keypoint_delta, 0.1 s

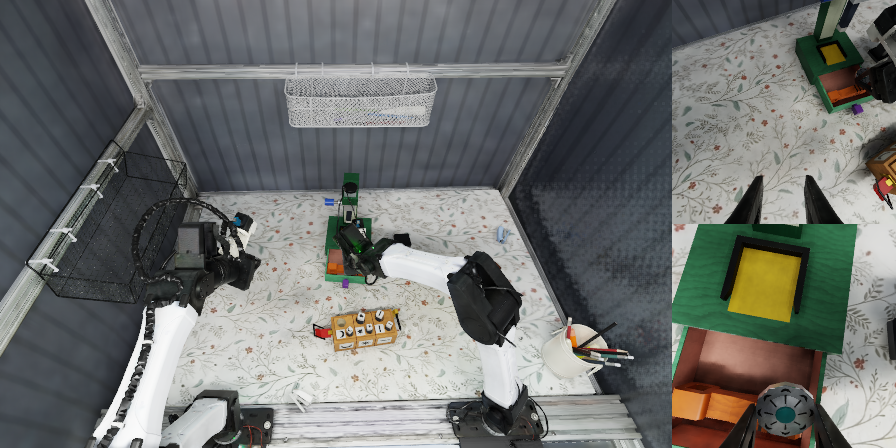R 60 812 528, -4 82 57, 100 -2 10, 41. L -204 636 413, 28 70 65, 92 0 -39, 28. Camera 880, -1 77 63, 100 1 0

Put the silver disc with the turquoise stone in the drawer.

R489490508509487521500490513 L500500500496500502504500498
